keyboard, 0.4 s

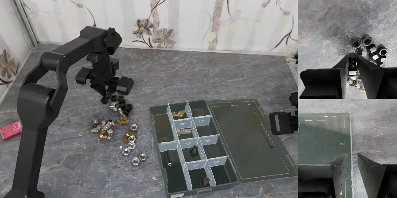R 416 636 434, -20 85 48, 98 14 16, 22. L -146 658 573, 0 100 0, 95 0 -30, 13. Camera 701, 0 76 64, 100 0 0

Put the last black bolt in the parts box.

L> d1 r23 w1 x7
